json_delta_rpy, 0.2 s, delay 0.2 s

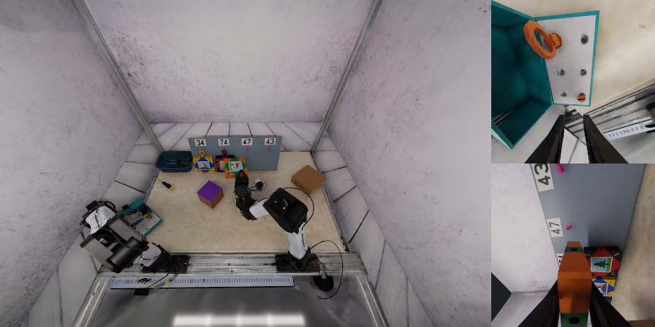R 405 -41 180, 100 4 -1, -1 12 -99, 30. L 129 497 86, 8 9 -99, -62 -78 -12, 24. Camera -142 -67 893, 66 0 -75, 0 -100 0

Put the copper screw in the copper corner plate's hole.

{"right": {"grip": 0.00}, "left": {"position": {"x": 0.1, "y": -0.2, "z": 0.4}, "rotation": {"roll": -0.1, "pitch": 0.0, "yaw": -0.1}, "grip": 0.27}}
